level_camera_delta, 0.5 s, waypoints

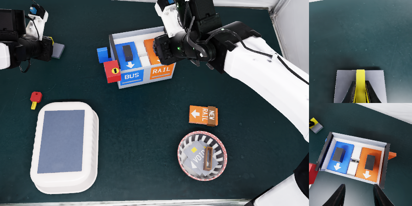R 71 526 420, -35 76 55, 87 5 49, 43. L -285 682 524, 14 71 68, 98 0 -21, 12. Camera 714, 8 90 44, 100 -9 0

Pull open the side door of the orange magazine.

R500500500500500500499 L502500500501502500522
